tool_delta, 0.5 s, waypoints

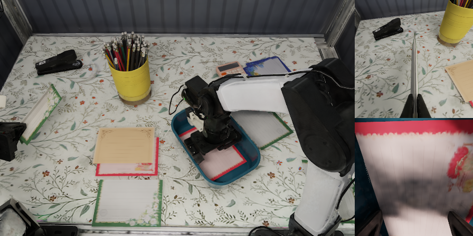R 81 685 364, -1 100 -3, 87 3 50, 88. L -392 561 372, 24 50 83, 96 -1 -28, 4. Camera 704, -1 82 58, 100 2 0

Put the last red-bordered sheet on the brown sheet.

R491508518492495501501 L500500500500500500496
